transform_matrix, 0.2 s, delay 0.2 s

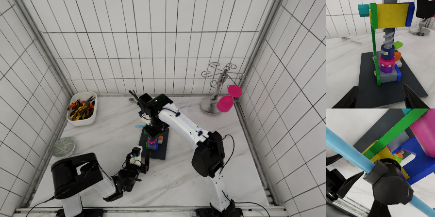R 312 -29 181, 7 7 -100, 66 -75 -1, 0. L 272 41 85, 93 -29 -21, -30 -95 0, 63. Camera -126 -65 893, 65 0 -76, 0 -100 -1
right matrix: 0.746 0.662 0.068 0.312 0.658 -0.749 0.072 -0.029 0.099 -0.008 -0.995 0.181; gripper: 0.000
left matrix: 0.200 -0.302 0.932 0.272 -0.066 -0.953 -0.294 0.041 0.977 -0.003 -0.211 0.085; gripper: 0.063

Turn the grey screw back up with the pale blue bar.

right matrix: 0.799 0.594 0.095 0.338 0.590 -0.804 0.072 -0.055 0.119 -0.001 -0.993 0.191
left matrix: 0.200 -0.300 0.933 0.272 -0.066 -0.954 -0.293 0.041 0.977 -0.003 -0.211 0.085; gripper: 0.064
